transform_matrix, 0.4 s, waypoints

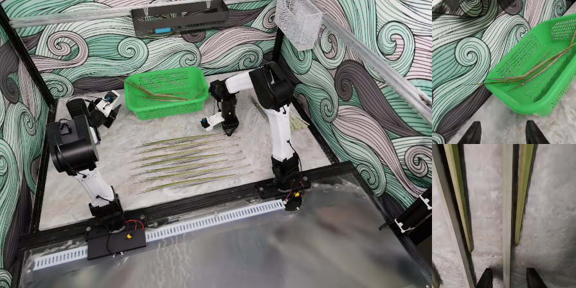R 318 -183 13, -2 -2 -100, 100 -1 -2, 32. L 412 254 191, 83 -53 -16, -53 -65 -54, 41. Camera -509 94 929, 63 -17 -75, -26 -97 0
right matrix: 0.009 1.000 -0.019 0.318 1.000 -0.009 -0.023 -0.183 -0.023 -0.019 -1.000 0.013; gripper: 0.032
left matrix: -0.182 -0.526 0.831 0.412 -0.539 -0.654 -0.531 0.254 0.823 -0.545 -0.164 0.191; gripper: 0.041

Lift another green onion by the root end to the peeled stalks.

right matrix: 0.015 1.000 -0.010 0.320 1.000 -0.015 -0.015 -0.181 -0.015 -0.010 -1.000 0.017; gripper: 0.003
left matrix: -0.183 -0.525 0.831 0.412 -0.539 -0.654 -0.531 0.254 0.822 -0.545 -0.164 0.191; gripper: 0.042
